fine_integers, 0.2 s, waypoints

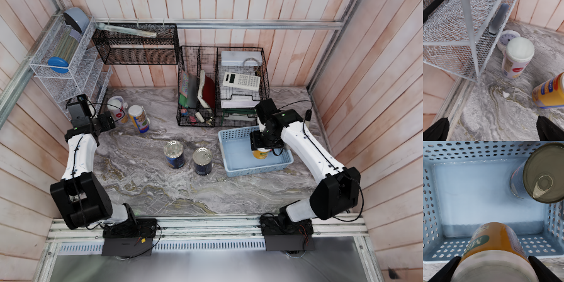R 270 -215 170, 24 1 -97, 7 -100 1, 66. L 376 444 197, 71 26 -66, 35 -94 0, 87. Camera -189 0 948, 53 -2 -85, -2 -100 1
27021,-21518,17036,-31142,-1170,-3809,6551,37562,44370,19722,-26910,-4847,-12222,8660

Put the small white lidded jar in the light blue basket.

27009,-21510,16228,-31179,-1118,-3782,5094,37560,44361,19739,-26909,-4839,-12234,8660
